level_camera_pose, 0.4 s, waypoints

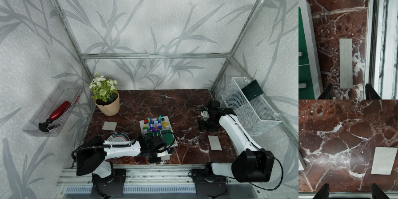R 359 749 369, 0 99 13, 100 0 0, 59. L 55 840 226, 41 91 2, 6 -1 -100, 45. Camera 902, 0 77 64, 100 1 0
R590687342500599513600500500059 L514710306541591502506499400045

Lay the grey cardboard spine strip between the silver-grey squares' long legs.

R590687342500599513600500501060 L516712308542591503507500400046
